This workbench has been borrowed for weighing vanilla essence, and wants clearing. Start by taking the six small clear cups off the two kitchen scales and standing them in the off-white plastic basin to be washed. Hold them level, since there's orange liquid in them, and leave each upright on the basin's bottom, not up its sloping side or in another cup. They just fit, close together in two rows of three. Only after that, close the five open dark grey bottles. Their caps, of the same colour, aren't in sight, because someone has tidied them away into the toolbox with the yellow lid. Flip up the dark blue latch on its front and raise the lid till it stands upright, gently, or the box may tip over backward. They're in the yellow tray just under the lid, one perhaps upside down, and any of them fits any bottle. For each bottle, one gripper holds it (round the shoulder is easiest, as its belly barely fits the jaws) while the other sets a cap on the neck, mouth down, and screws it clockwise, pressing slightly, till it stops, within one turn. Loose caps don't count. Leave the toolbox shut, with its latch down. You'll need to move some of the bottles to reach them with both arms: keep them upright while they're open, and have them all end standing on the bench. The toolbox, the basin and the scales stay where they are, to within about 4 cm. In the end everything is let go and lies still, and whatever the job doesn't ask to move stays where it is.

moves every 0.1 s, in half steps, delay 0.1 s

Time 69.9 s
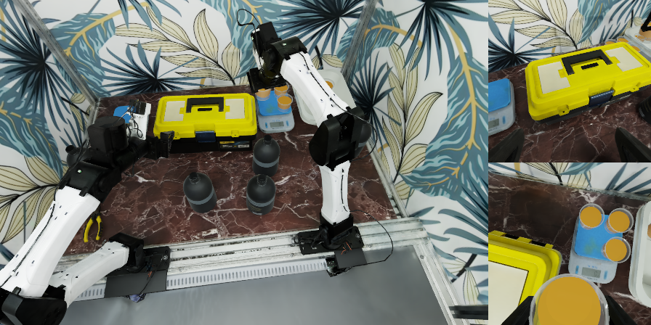C559 R516654419487586550596498528062 L435643365524546586596499473086

R565478529509492505500
R561482528509492505500
R559490530509492505500
R558500532509492505500
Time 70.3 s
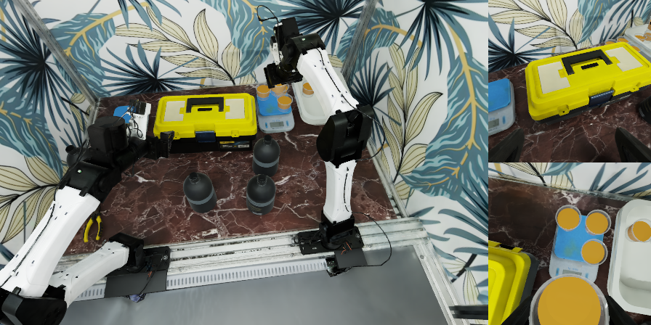C559 R529655425487585550596498527062 L435643365524546586596499473086

R554508531509492505500
R552516531509492505500
R550522535509492505500
R546524534509492505500
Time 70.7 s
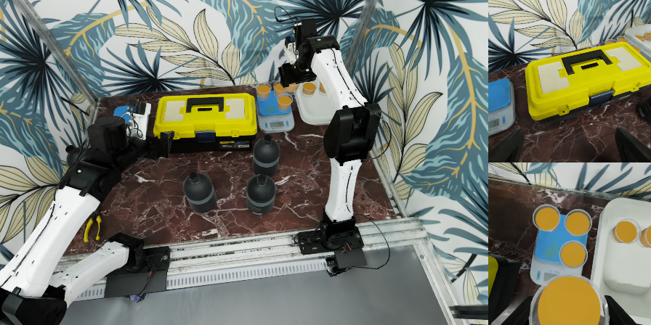C559 R539659429487586550596499527062 L435643365524546586596499473086

R547528538509492505500
R547538540510494503500
R545548540506494503500
R547554540506494503500
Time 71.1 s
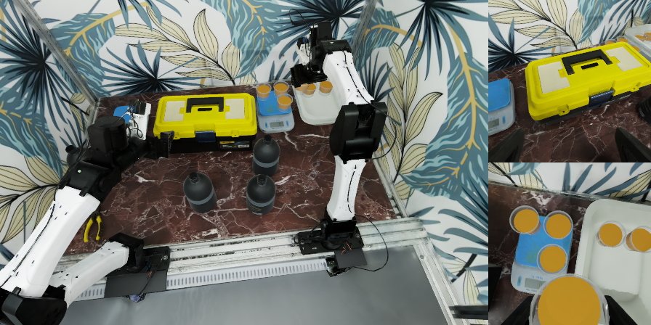C559 R551665434487584552596499527062 L435643365524546586596499473086

R547554542505492505500
R543548538505492505500
R526532530505492505500
R517526524506492503500
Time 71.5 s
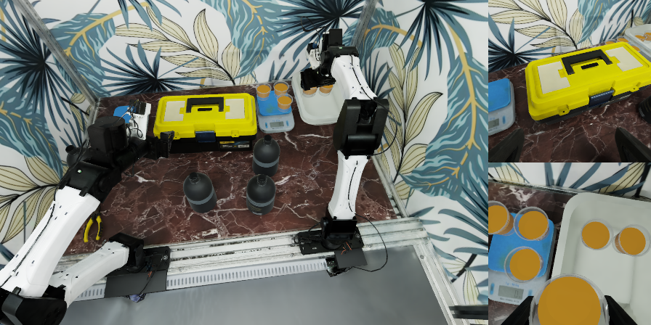C559 R560672439486585552596499527062 L435643365524546585596499473086

R511518522506494503500
R513518522506494503500
R513518522505494505500
R516514520505496505500
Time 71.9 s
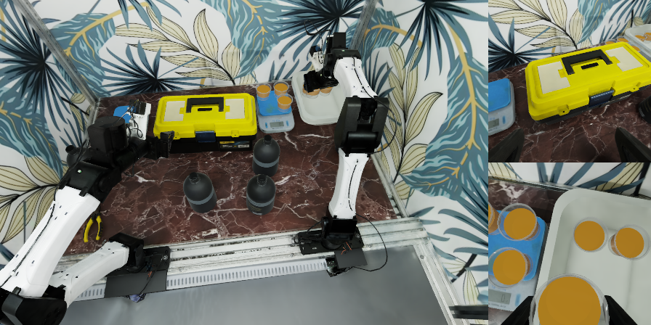C559 R564677441486585551596499528062 L435643365524546585596499473086

R510506519508496503500
R503498521508496503500
R501498520508496503500
R503500521507496505500
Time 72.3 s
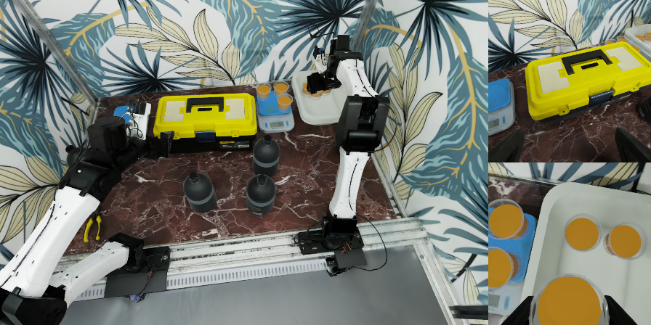C559 R566679442486585551596499528062 L435643365524546585596499473086

R506502517507496505500
R502498514508496503500
R496492514508496503500
R492492513508496503500
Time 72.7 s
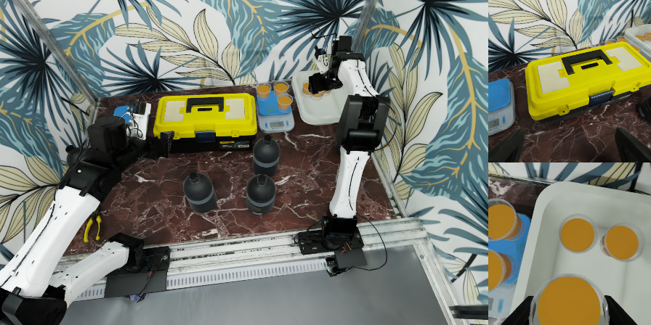C559 R568680443486585551596499528062 L435643365524546585596499473086

R491492511506496503500
R491492511505496505500
R491492511505496505500
R491494509506496503500
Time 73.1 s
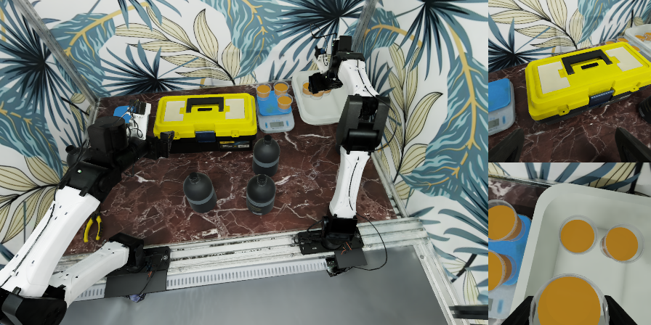C559 R568680443485584552596499529062 L435643365524546585596499473086

R495494507
R496496503
hold
hold
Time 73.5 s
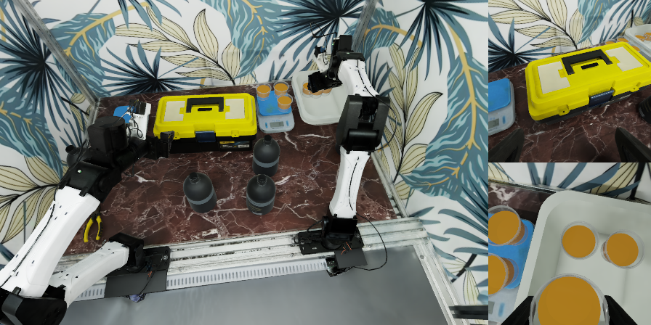C559 R567679445484583553595500530062 L435643365524546585596499473086

hold
hold
R499530504
R499552508
R499556506
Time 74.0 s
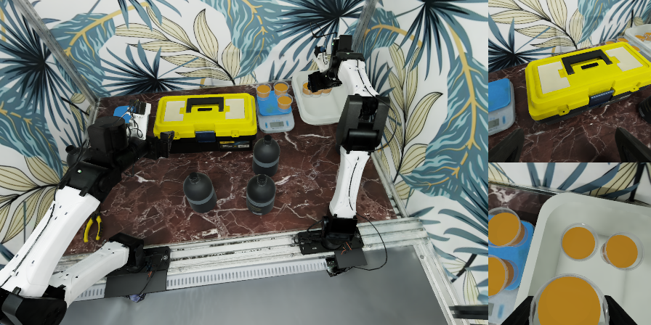C559 R567680445484582555595499530062 L435643365524546585596499473086

R499564506
R499558508
R499552508
R499544506
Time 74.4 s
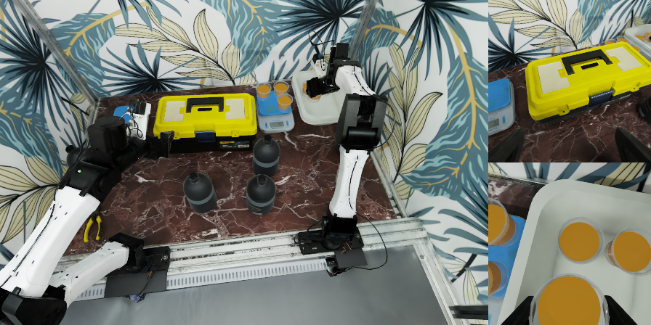C559 R567688446484583554595499530062 L435643365524546585596499473086

R499540504
R499536504
R498534502
R498536500
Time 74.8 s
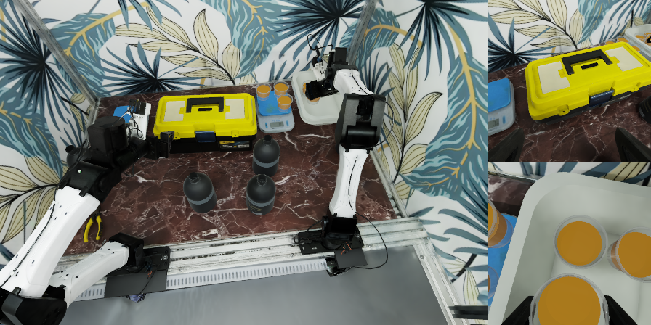C559 R567692448484582555595499530062 L435643365524546585596499473086

R498538498
R498538498
R497534496
R497528496
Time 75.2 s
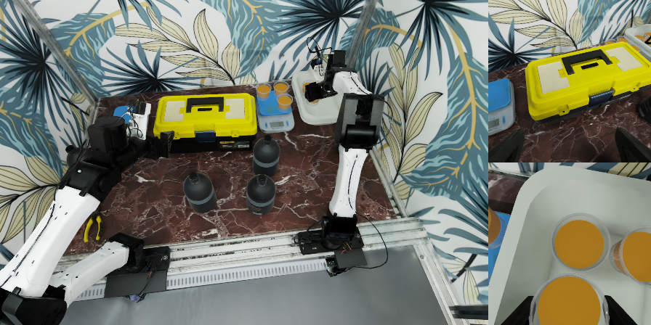C559 R567695448484582555595499530062 L435643365524546585596499473086

R497522494
R497520496
R497520494
R497520494
